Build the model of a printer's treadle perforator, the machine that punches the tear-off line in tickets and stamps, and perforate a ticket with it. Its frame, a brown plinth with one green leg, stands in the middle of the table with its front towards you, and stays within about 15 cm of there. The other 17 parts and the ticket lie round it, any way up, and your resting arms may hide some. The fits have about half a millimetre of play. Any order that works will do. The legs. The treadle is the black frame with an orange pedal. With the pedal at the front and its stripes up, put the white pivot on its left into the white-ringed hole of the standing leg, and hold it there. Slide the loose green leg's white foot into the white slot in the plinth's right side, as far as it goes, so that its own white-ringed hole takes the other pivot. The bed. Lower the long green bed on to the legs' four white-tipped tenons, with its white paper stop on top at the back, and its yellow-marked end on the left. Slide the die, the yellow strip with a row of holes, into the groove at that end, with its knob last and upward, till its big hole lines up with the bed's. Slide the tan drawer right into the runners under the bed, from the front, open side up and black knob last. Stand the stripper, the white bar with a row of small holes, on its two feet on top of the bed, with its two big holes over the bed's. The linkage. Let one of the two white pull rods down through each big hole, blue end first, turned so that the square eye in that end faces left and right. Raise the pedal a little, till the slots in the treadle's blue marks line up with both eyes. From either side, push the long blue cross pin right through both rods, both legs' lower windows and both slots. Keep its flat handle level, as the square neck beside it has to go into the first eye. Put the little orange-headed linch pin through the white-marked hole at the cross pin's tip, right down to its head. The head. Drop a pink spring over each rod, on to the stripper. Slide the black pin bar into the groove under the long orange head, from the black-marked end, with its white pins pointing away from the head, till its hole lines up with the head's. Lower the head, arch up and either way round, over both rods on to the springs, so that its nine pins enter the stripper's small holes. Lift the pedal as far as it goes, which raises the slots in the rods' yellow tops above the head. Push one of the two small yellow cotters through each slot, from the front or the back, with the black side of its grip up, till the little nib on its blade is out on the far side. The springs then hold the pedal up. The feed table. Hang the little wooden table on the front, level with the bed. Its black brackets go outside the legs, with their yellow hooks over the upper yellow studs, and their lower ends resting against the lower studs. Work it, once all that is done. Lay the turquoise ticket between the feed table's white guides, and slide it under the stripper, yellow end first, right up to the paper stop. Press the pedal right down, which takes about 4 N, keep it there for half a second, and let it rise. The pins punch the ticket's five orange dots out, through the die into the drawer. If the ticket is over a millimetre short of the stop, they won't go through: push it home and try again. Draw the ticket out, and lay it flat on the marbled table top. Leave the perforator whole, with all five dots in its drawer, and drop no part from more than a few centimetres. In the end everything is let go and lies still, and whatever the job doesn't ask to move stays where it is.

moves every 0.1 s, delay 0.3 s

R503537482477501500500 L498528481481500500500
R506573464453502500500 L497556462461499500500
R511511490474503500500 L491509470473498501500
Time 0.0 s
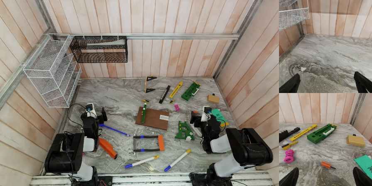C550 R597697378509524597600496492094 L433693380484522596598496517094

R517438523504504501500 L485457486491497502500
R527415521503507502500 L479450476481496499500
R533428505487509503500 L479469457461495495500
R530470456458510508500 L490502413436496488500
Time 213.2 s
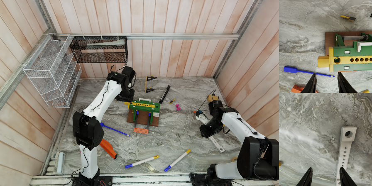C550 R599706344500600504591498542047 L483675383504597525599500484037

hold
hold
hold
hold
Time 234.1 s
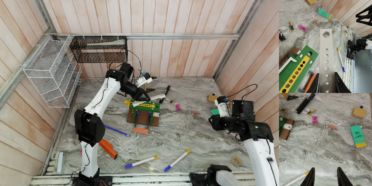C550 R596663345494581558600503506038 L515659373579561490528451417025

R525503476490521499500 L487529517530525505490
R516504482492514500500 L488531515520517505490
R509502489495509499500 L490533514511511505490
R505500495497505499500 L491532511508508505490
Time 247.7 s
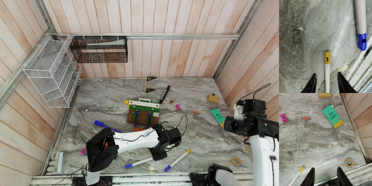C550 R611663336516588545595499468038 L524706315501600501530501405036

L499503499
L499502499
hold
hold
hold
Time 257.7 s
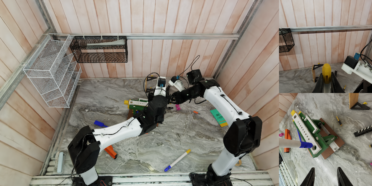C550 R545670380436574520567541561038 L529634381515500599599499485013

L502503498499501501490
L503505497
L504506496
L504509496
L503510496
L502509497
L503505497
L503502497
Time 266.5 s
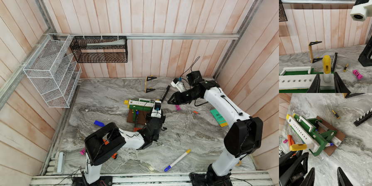C550 R546672376439577518577553536039 L528674375517503598598501482025

R516521427461539491500 L496498497
R518527427461540488500 L497499498
R519530426462541485500 L497500497
R521535427464541483500 L498500497
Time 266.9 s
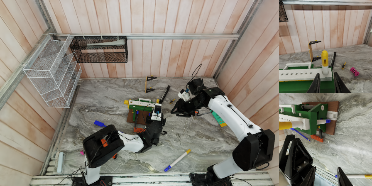C550 R549674357447584508583554489039 L528674372518503598598500482025

R522538428467541481500 L499500498
R520543439474537481500
R517545450481533482500
R515546462488524484500
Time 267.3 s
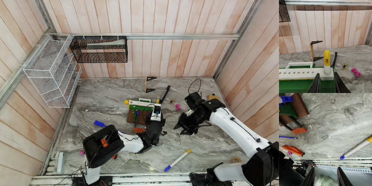C550 R552683335458591494577532444039 L527674371516502599599500484025

R513545471494517486500
R511539480497510489500
R509533485499506491500
R507521492500504494500
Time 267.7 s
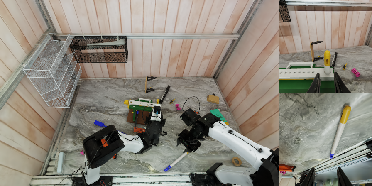C550 R556697318472595485563506422039 L527673371515502599599500485025

R506512495500503495500
R507506497500503496500
R508505496499502496500
R509505494498501496500
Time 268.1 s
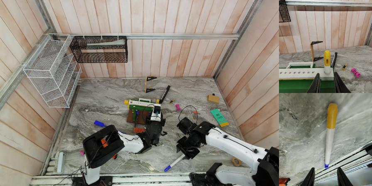C550 R557705314477596484559501419039 L527673371515502599599500485025

R509505493498500496500
R508505493498500497500
R506503495
R504501497
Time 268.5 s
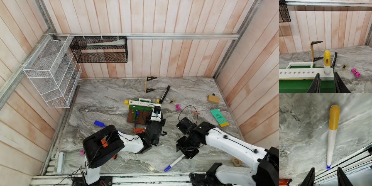C550 R557706315477596486558502418039 L527673371515502599599500485025

R502500498
hold
hold
hold
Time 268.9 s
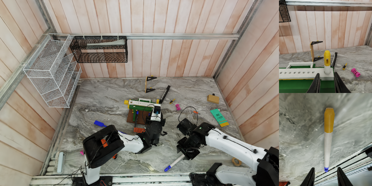C550 R558707314479597485558500418039 L527673371515502599599500485025

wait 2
R495509503502501501500
R492515505503502503500
R490518507503503503500
R488517508504502504500
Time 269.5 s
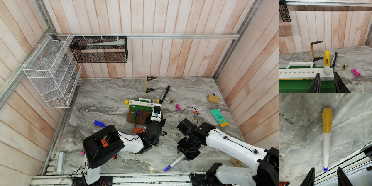C550 R558707313479597485558499418039 L527673371515502599599500485025

R488515507503501503500
R490512505502501503500
R492509503501501502500
R494507501500500501500
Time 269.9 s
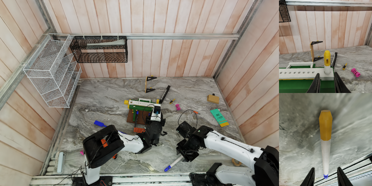C550 R558712313478597486556500417039 L527673371515502599599500485025

R496507498
R498508497499499499500
R499508496498499499500
R498506498
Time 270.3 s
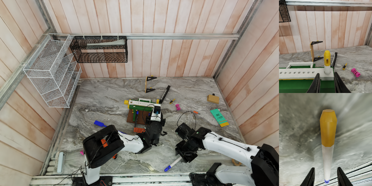C550 R557715313478597486556501417039 L527673371515502599599500485025

R497504500
R497502501
R496502501
R497502501
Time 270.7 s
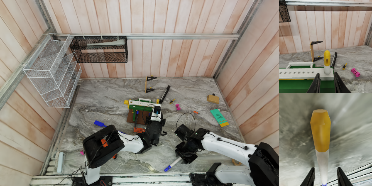C550 R557717312479597484556499417039 L527673371516502599599500484025

R497502501
R497501500
R498501500
hold
hold
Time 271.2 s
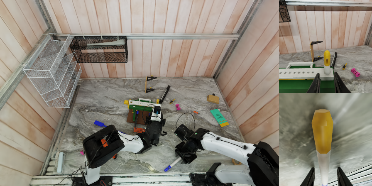C550 R557717312479597484557499418039 L527673371516502599599500484025

hold
R500500500500501500476
R500500500500500500476
R500500500500500500487
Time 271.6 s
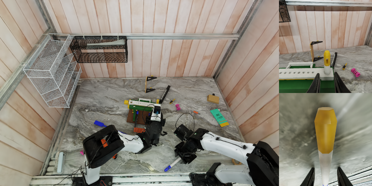C550 R557717312479597485557499418039 L527673371516502599599500484024

hold
hold
hold
R500500500500500500485
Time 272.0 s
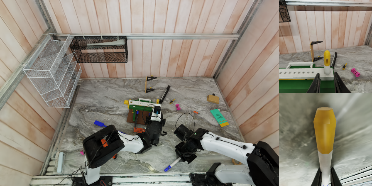C550 R557717312479597485556499417015 L527673371516502599599500484024

R500500500500500500485
R500500500500500500488
R500500500500500500489
R500500500500500500489
hold
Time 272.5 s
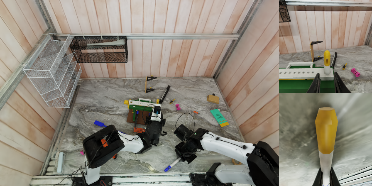C550 R557717312479597485556499417012 L527673371516502599599500484024

hold
R500490500
R500481500
R499473501
R498467502
R499476500
R501486498
R502493498
R500493500
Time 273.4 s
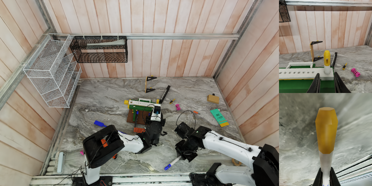C550 R556711313478597486557501417012 L527673371516502599599500484024

R499493501
R498493502
R498494503
R498496502
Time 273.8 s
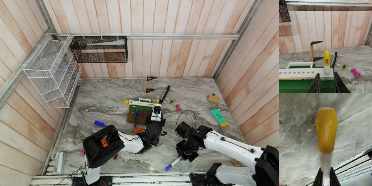C550 R557710312480597484557498418012 L527673371516502599599500484024

R499498501
hold
hold
hold
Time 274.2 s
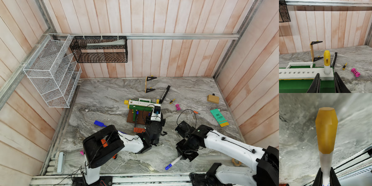C550 R556709312479597485556499417013 L527673371516502599599500484024

L498497503500502502500
L496495507499504503500
L494493508499506504500
L492492510499507504500
L492494509498507506500
L495497508498508507500
